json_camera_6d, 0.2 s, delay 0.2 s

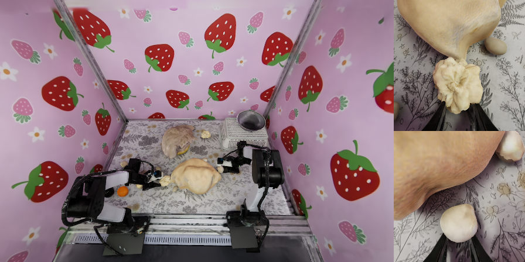R 178 247 941, -53 54 65, -1 -77 64, 28. L -230 311 894, 69 35 63, 16 78 -61, 34. Camera 899, -2 -64 -77
{"right": {"position": [0.178, 0.247, 0.941], "rotation": [-0.847, -0.330, -0.417, -0.012, -0.772, 0.635], "gripper": 0.028}, "left": {"position": [-0.230, 0.311, 0.894], "rotation": [0.706, -0.520, -0.481, 0.160, 0.778, -0.607], "gripper": 0.034}}

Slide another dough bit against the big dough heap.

{"right": {"position": [0.147, 0.251, 0.930], "rotation": [-0.807, -0.401, -0.434, 0.034, -0.765, 0.643], "gripper": 0.027}, "left": {"position": [-0.215, 0.319, 0.887], "rotation": [0.644, -0.580, -0.499, 0.200, 0.757, -0.622], "gripper": 0.043}}
